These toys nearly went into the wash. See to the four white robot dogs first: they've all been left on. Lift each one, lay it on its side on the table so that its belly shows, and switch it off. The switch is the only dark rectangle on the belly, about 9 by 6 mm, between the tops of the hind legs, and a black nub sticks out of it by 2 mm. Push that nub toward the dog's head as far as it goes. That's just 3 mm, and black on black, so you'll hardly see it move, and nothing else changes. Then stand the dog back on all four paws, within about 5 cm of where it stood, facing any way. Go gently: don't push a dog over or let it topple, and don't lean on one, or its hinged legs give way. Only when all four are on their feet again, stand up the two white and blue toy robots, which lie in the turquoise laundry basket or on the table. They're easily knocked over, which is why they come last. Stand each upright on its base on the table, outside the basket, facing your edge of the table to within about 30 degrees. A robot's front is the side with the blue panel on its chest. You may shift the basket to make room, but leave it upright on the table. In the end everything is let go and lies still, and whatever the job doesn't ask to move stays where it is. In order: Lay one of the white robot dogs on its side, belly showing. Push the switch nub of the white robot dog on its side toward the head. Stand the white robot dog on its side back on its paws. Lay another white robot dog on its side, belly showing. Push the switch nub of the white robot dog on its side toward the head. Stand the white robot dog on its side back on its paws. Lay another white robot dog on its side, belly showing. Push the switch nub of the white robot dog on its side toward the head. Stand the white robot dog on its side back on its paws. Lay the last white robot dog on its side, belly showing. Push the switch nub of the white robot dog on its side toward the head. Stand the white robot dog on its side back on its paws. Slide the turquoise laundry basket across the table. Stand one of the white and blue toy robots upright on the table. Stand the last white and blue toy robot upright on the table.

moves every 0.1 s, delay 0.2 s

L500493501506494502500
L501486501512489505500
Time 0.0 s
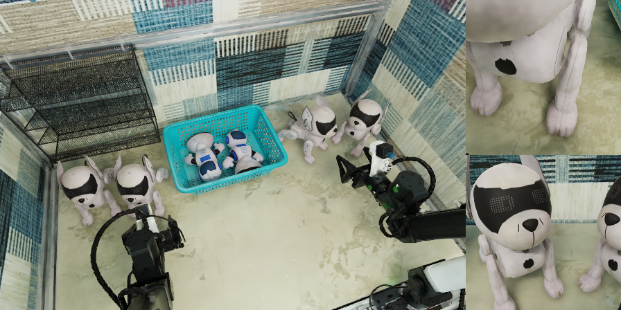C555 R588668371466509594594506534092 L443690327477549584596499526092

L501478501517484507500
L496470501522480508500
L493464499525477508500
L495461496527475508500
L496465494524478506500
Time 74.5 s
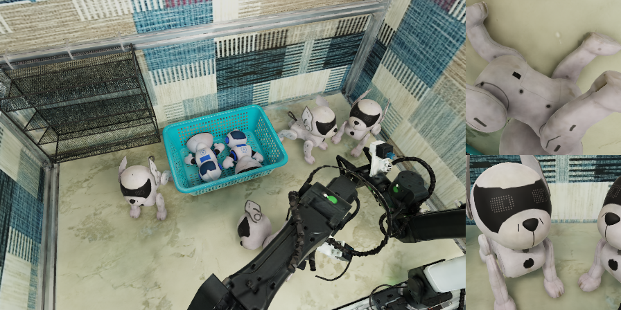C555 R588668371466509594594506534092 L533670307492599514469511406091

L500499502506416487500
L501499502507416487500
L500500502507415487500
L500500502507415487500
L500500503507415487500
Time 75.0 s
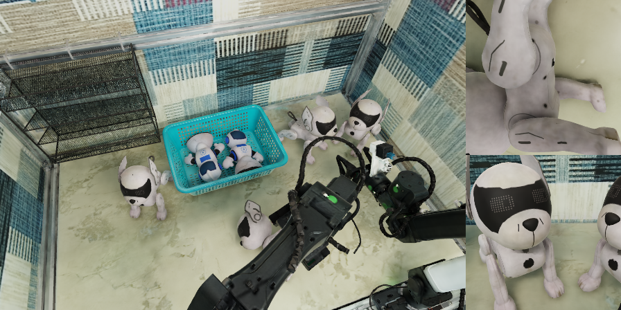C555 R588668371466509594594506534092 L533670305493599513564514425091

L500500502507416487500
L500500502507416487500
L500500503507416487500
L494501504506436482500
L488501505507457478500
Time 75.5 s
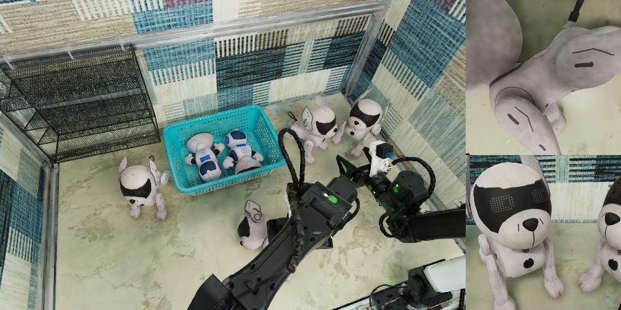C555 R588668371466509594594506534092 L534670305493599513599504516091

L482499504509474475500
L483491508513483472500
L488488509516489470500
L490492508516492470500
L487496505515493472500
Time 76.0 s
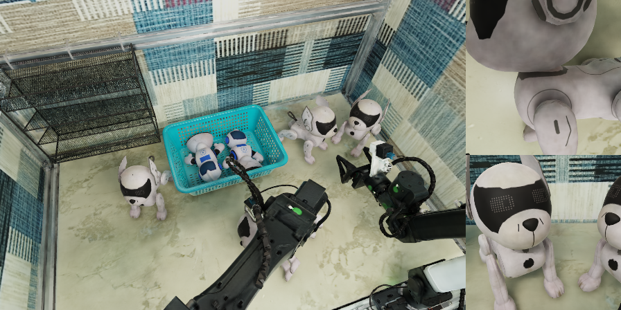C555 R588668371466509594594506534092 L527672304509598517577482561091

L487497505514494475500
L493495506513497480500
L496494507512498483500
L497495506512498485500
L495497504511498487500
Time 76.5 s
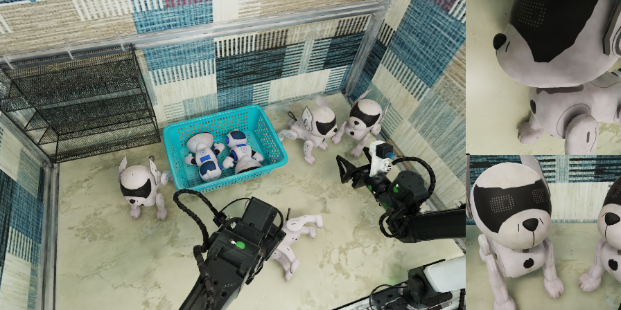C555 R588668371466509594594506534092 L518673302533590530560456566091

L495496503510498489500
L497494505509499490500
L497494505509498491500
L497495504509498491500
L496495502510498490500
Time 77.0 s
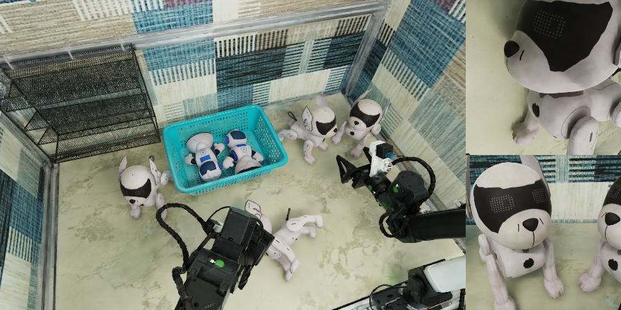C555 R588668371466509594594506534092 L515674301542583536551445566091

L496494503510498490500
L499494505509499493500
L502493507508500495500
L503494507507500497500
L502495506506500497500
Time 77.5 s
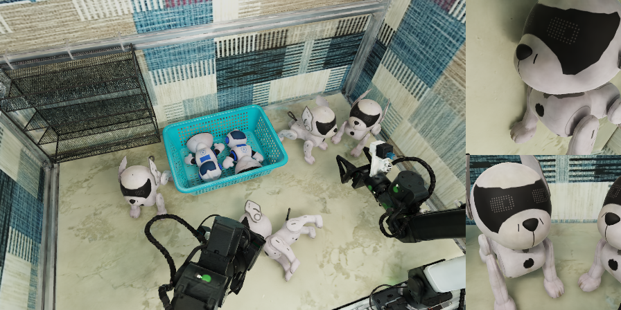C555 R588668371466509594594506534092 L512674300547578541544439566091

L502496505506500498500
L501496505506500498500
L501496505505500498500
L501495505504500499500
L501497504
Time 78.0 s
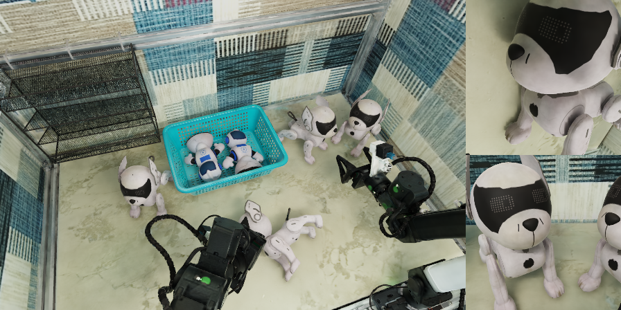C555 R588668371466509594594506534092 L513674301548576543543436564091

hold
hold
hold
hold
hold
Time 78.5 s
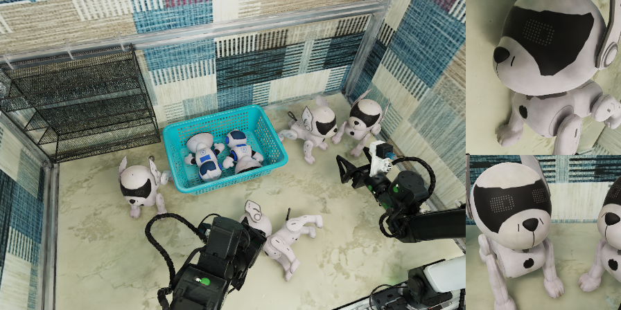C555 R588668371466509594594506534092 L513673302549574545542434562091

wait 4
L506509507501500500500
L513518515
L520526522502500499500
L524528527503499499500
L524526527504498498500
L523524528504498498500
L519520524503498498500
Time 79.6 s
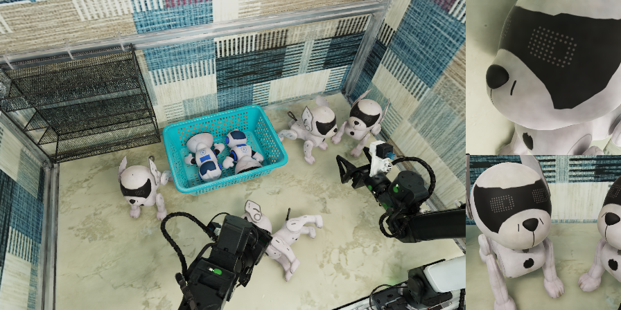C555 R588668371466509594594506534092 L518682306549575543544435562091

L515517519502498499500
L512510515502498499500
L510507514502498499500
L508503511
L506500510
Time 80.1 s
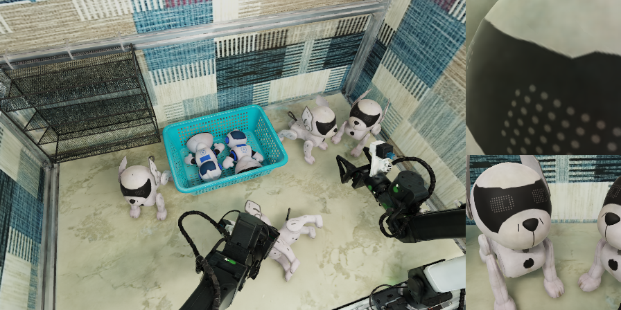C555 R588668371466509594594506534092 L524692311549576543544436562091

L505497508
L505497507
L505498507501499499495
L505499507501499499495
L504498506501499499480
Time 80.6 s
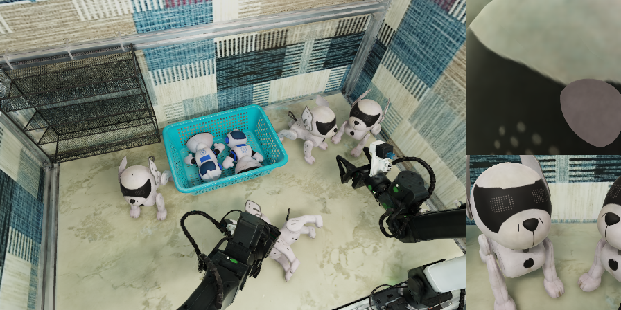C555 R588668371466509594594506534092 L525693312549575544544435562090

L503498505501499500483
L501500502500499500460
L500502500499499501460
L499494499499500501460
L498485498498500501460
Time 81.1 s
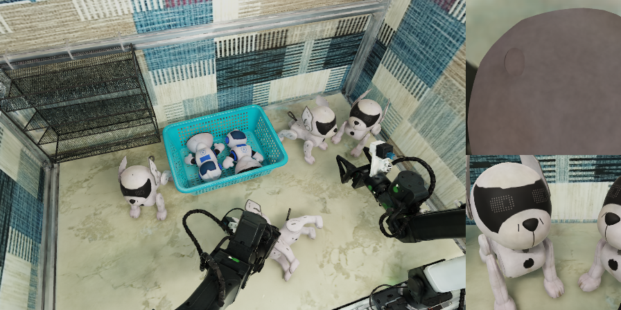C555 R588668371466509594594506534092 L526692314550574546542433561072

L499478499
L500472500501500500490
L500473500503501499490
L502475503505501497490
L504476506506501496490
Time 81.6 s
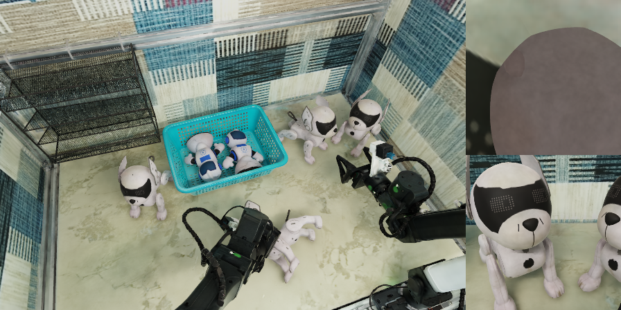C555 R588668371466509594594506534092 L525691313547578542544438565072

L505476508507501496490
L505476508507501496490
L505476508507501496490
L506477509507501496490
L506480509507501496490
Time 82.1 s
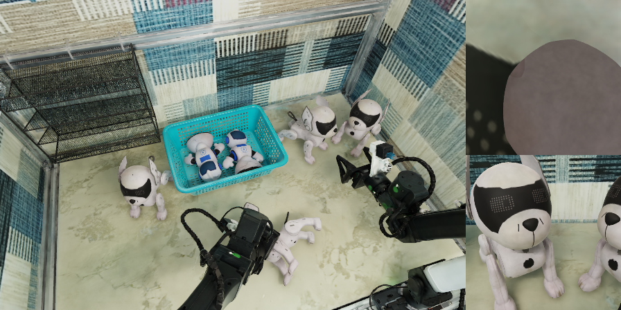C555 R588668371466509594594506534092 L524690312546579541544440566071

L504488507505501497490
L502495504503501499490
L502498503
L502499502
L501499502
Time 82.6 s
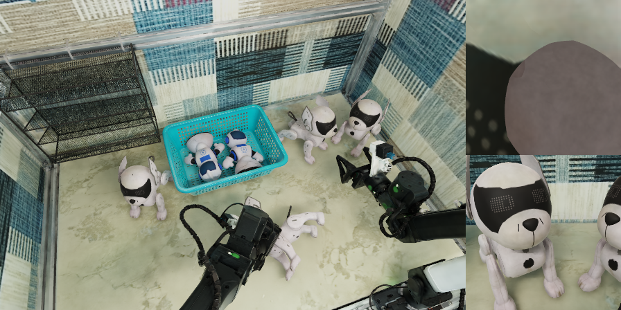C555 R588668371466509594594506534092 L525685313548576545543435563071

L501499502
hold
hold
hold
hold
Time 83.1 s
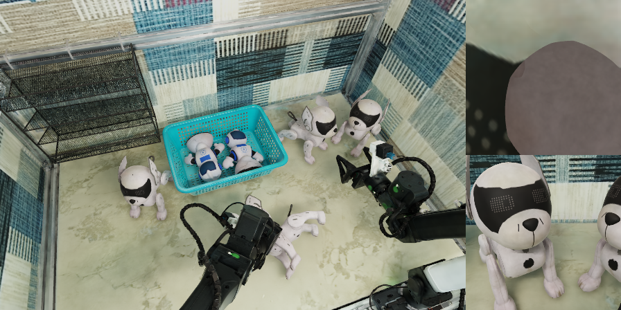C555 R588668371466509594594506534092 L525685314549575546543434562071

L489491502502500502490
L477481504504500505490
L461465505506499509490
L450453505508499511490
L447446503509500511490
L447449499508501511490
L450453499507502510490
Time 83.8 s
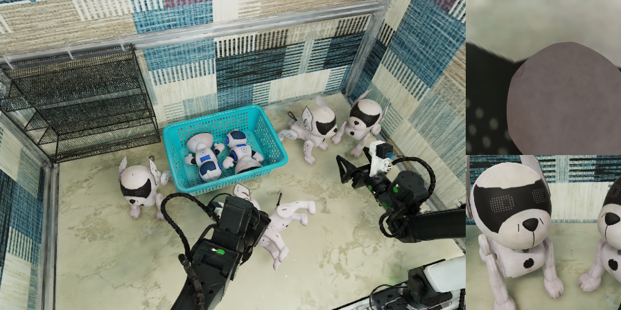C555 R588668371466509594594506534092 L515672318544572554545430556071

L455454500507503508490
L459453505510503507490
L462450510513503506490
L463450516517501507490
L463450521520499508490
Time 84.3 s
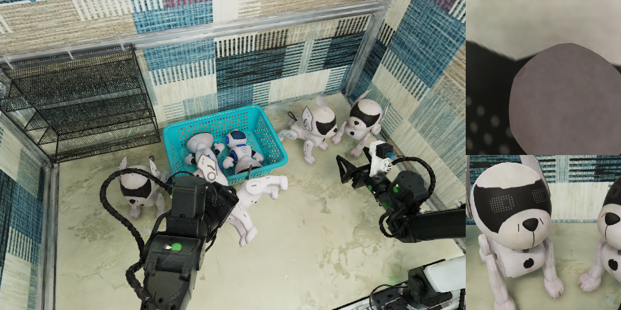C555 R588668371466509594594506534092 L494649324535565568550426545071

L465455523522497510490
L466456525524495511490
L468456526526494512490
L468453527528493513490
L467452528530496513490
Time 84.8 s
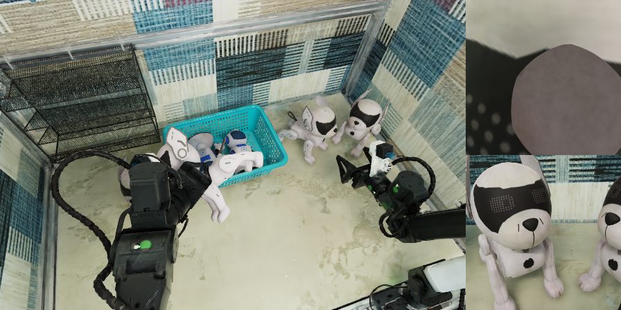C555 R588668371466509594594506534092 L479634332526551582556423530071

L467452529531498514490
L464461529527503513490
L465472530522507513490
L466479530517510512490
L466477525515509513490
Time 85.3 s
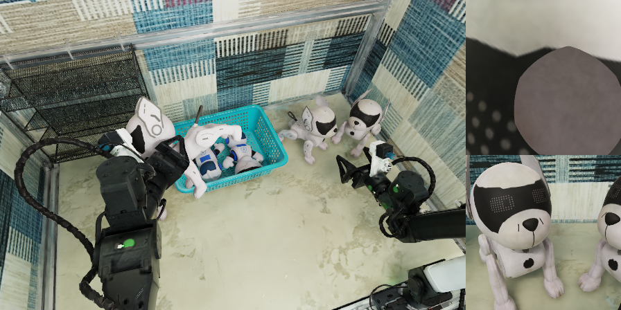C555 R588668371466509594594506534092 L465620342517526595566425509071

L466470519516507514490
L465468514516505515490
L474473510514504512490
L471480508512499513490
L467487507510496513490
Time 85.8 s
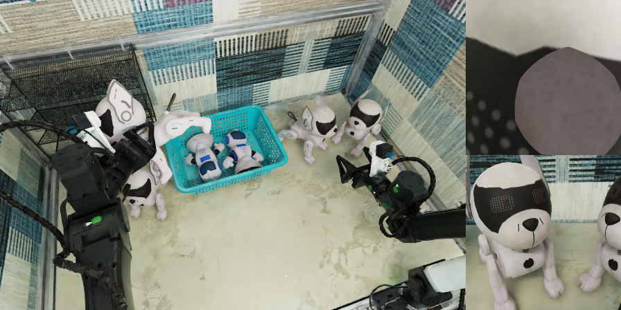C555 R588668371466509594594506534092 L449617350519518597574433498071

L459488507510492515490
L453490505510487517490
L452492502511483519490
L454495499511479520490
L454503497510477520490
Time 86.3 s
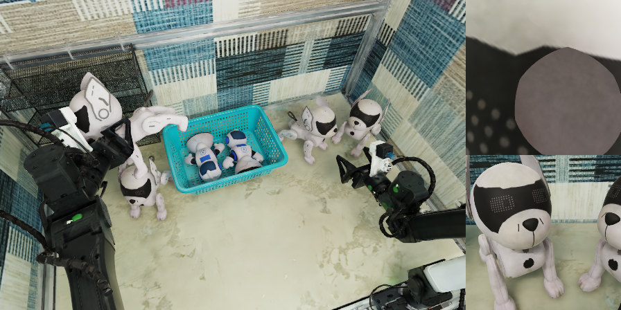C555 R588668371466509594594506534092 L435615351511512599583445498071

L453516496508476520490
L452521495507475521490
L454526496506479519490
L458530498505482517490
L462533499503486515490
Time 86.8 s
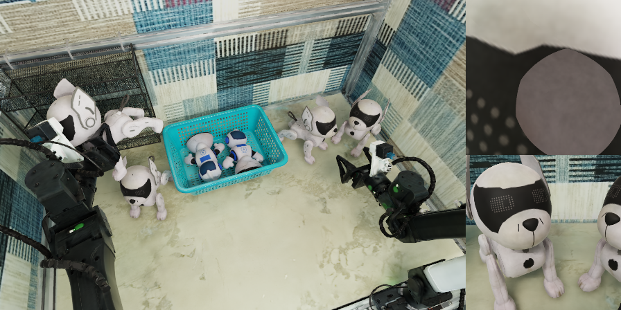C555 R588668371466509594594506534092 L421620351487504599593465514071

L471523498503489512490
L475522498503492511490
L476523498503494511490
L476525498503495511490
L476535498501497510490
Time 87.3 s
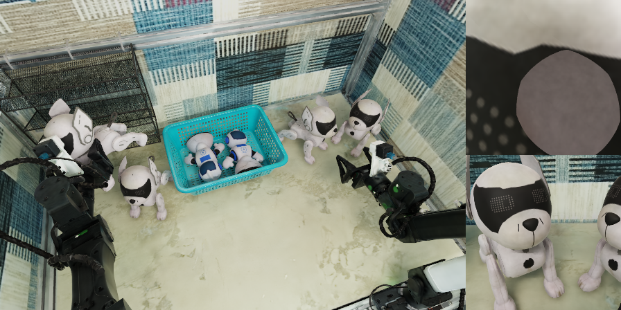C555 R588668371466509594594506534092 L410634351475504597594478525071

L478538498500499509490
L482533498500500509490
L484533497500501508490
L486533495500502508490
L487531495501502507490
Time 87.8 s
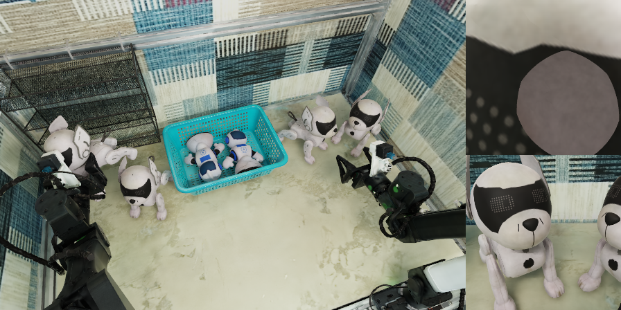C555 R588668371466509594594506534092 L401649352472505596595487528071

L488534493500502507490
L489535493500502507490
L490535492500502507490
L491534491500502506490
L493529491500502505490
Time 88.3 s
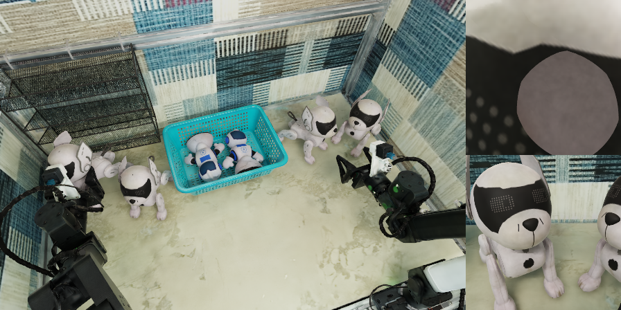C555 R588668371466509594594506534092 L395663351475507597597494525071

L496524492501501503490
L499519494502500502490
L500517495
L501517495
L500516494
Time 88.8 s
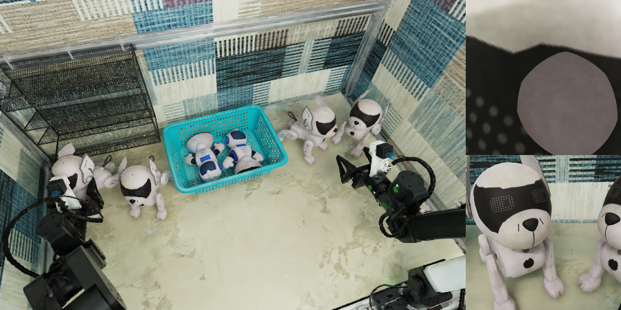C555 R588668371466509594594506534092 L393673349477507597597497523071

L500515494
L500515494
L500515494
L500516494500499499490
L500513494
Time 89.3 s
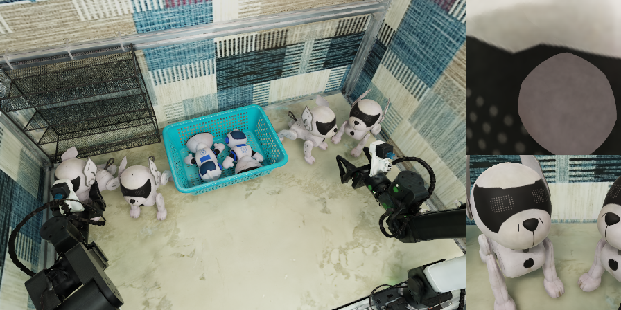C555 R588668371466509594594506534092 L393676350478506597597498523071

L500511494
L500509494
L500509494
L500509494
L500509494
L499508494
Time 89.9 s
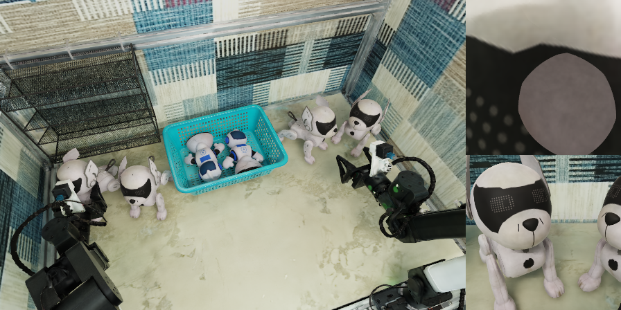C555 R588668371466509594594506534092 L393678350478507597598498522071

L499505496
L499502498
L500502499
L500502500
L500502500
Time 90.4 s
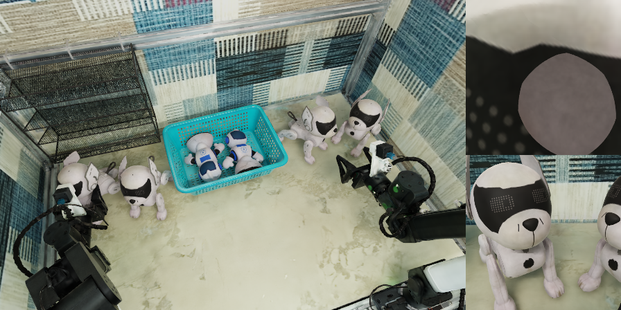C555 R588668371466509594594506534092 L393679348477506597597498523071

L500502500
L500502500
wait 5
R491503502500507501500 L500502500499500500514
R482507504501513502500 L500502500499500500508
R471512504501517503500 L500502499499500500521
R472509507502521504500 L500504499498500499511
R479501507505524505500 L502506493496500498507
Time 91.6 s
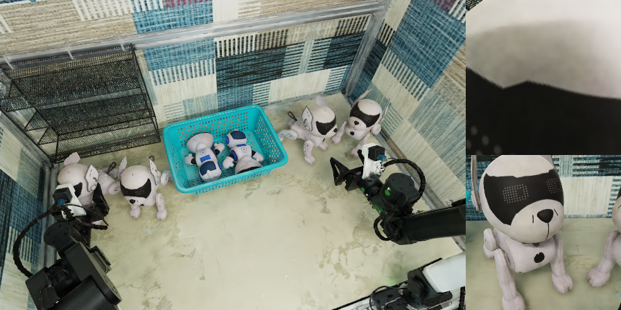C555 R582672371468512594595506531092 L393678348477505597597498523082

R484498505506524506500 L503508487494499497500
R498496504506519505500 L507506476494500498500
R508494504504515505500 L510498468496501500500
R512492504504510504500 L512492462
R509492504503507504500 L513490461499501501500
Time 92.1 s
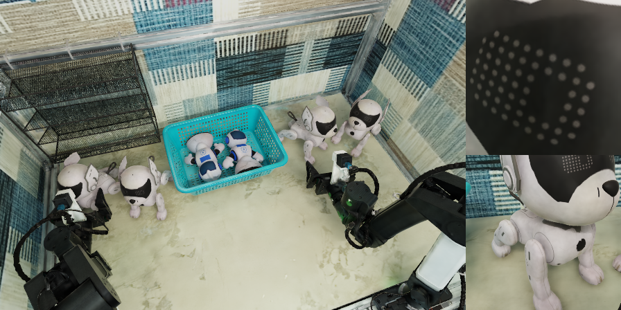C555 R569677370484510598599505516092 L394681343476509597597496524091

R505494503502504503500 L512490472
R503496503502503503500 L511488477500502502500
R502497502501502502500 L511488480500503502500
R501498501 L511490478499502502500
L509490481
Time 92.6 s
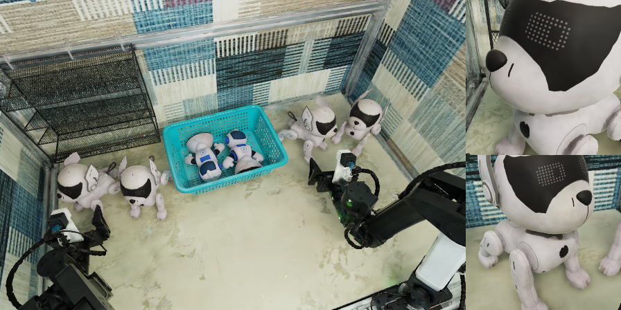C555 R571675371490507599599507509092 L396680330475510596597496526091

L508493489
L507495491
L507497491
L507496489
L506494490
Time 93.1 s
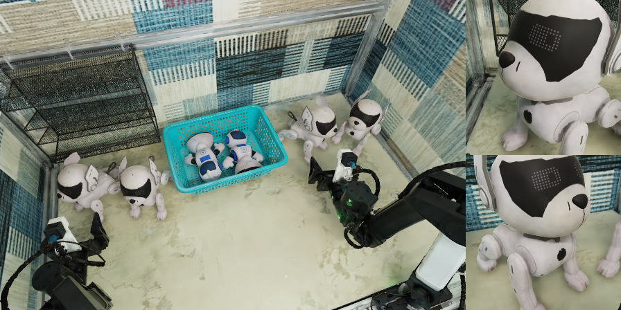C555 R571675371491507599599508508092 L398677324475510596597497525091

L506494491
L506497491
L506499492
L506500495
L506500497
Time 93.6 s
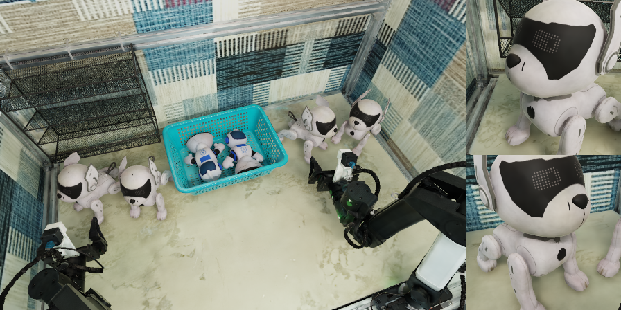C555 R571675371491507599599508508092 L398675320475509596597497525091

L505500498
L505501498
L505501499
L504501498
L503501499
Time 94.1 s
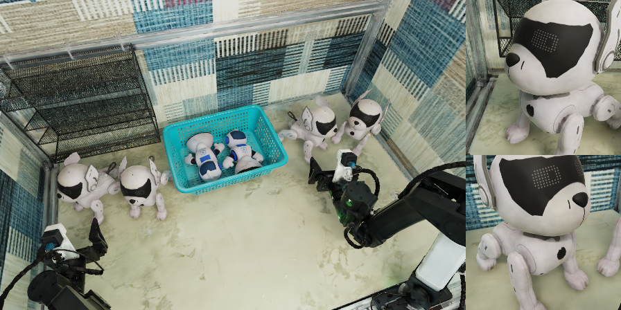C555 R571675371491507599599508508092 L399675320475509597597498525091

L502503499
L501505499
L501504500
L500502500
hold
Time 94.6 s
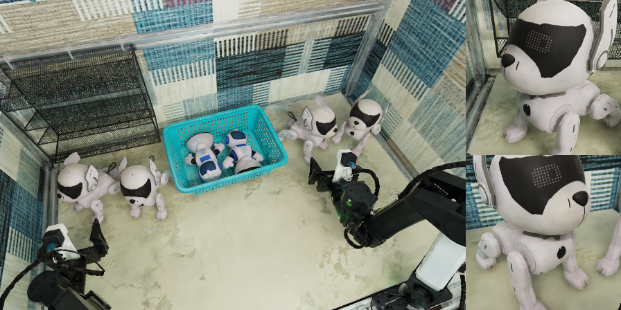C555 R571675371491507599599508508092 L400675319476510597597498524091

hold
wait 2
R498500515
R496502530
R495504542500499499500
R495515544497498496500
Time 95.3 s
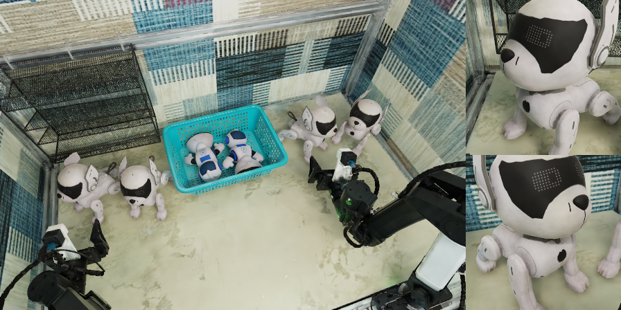C555 R571674374492506599599509508092 L400675319476511597597497524091

R495520528495498495500
R495519528495498495500
R495518532496498496500
R497516527496499496500
R500517525496500496500
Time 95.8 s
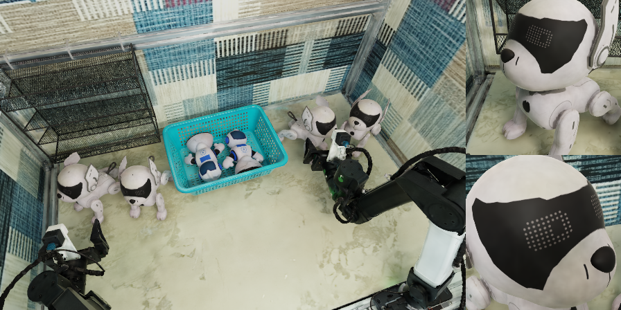C555 R570673389492504600599511508092 L400675319476511597597497524091

R499516520496500496500
R497516520497499496500
R500516517497500496500
R501516510497500496500
R501514506497500497500
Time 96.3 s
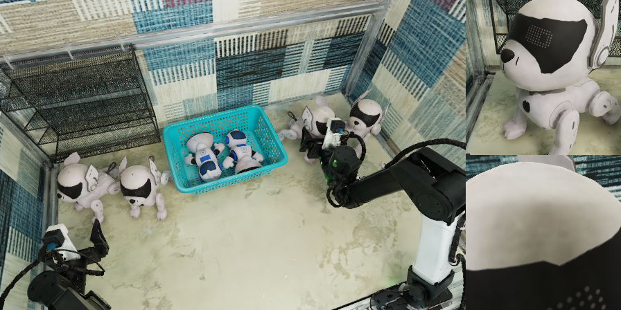C555 R569673399492504600599510507092 L400675319476511597597497524091

R501513503498500497500
R502513503498500497500
R502513503498500497494
R502513503498500497494
R501511502498500498480
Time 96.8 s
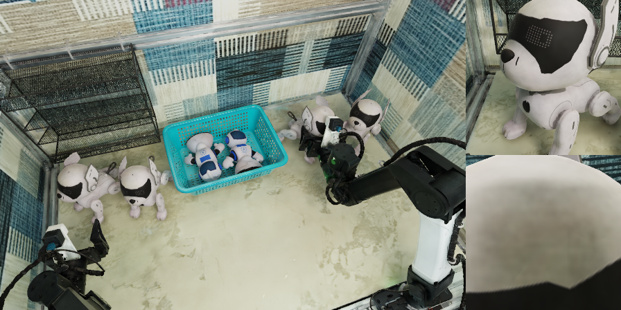C555 R568674400492505600599510508091 L400675319476511597597497524091

R500506501499500499483
R500501501500500500460
R500499501501500500460
R500490500501500500460
R501482499501501500460
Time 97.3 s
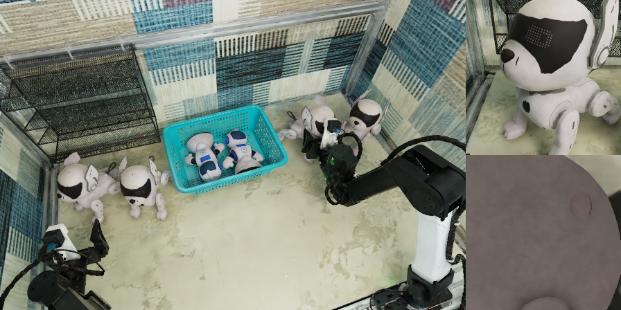C555 R569677401491508599599508508071 L400675319476511597597497524091

R501475499
R501468499
R500469499
R500471499504500502490
R500472500505500503490
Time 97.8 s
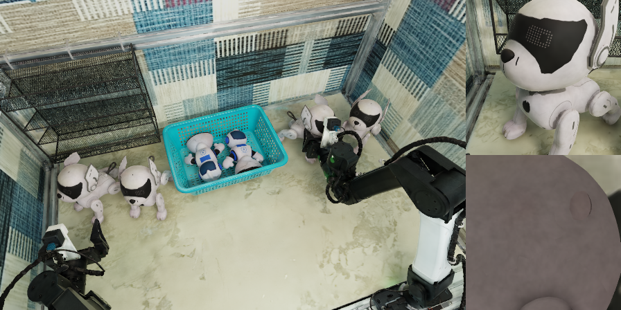C555 R569677401492511599600506508071 L400675319476511597597497524091

R500472500506500503490
R500472500506500503490
R500472500506500504490
R500473500506500504490
R500474500507500505490
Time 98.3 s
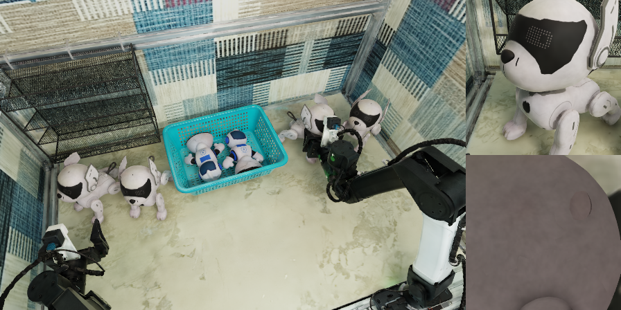C555 R569676401492513599600505508071 L400675319476510597597498524091

R499478501507500504490
R499484501505500504490
R499489501504500503490
R499490501504500503490
R499491501504500503490
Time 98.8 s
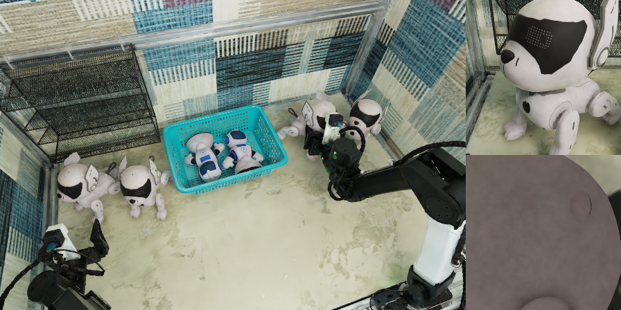C555 R569672401491511599600505508071 L400675319476510597597498524091

R499493501503500502490
R500496500
hold
hold
hold
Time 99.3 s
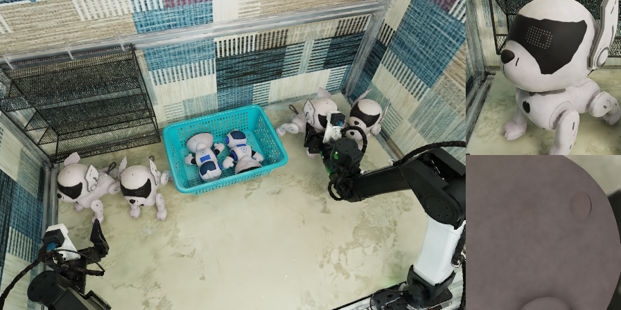C555 R569669401491507599599507508071 L400675319476510597597498524091

hold
R502502490497508502490
R504503480495516504490
R508505468493524505490
R510511459491527504490
R518519453490529501490
R527527450490530497490
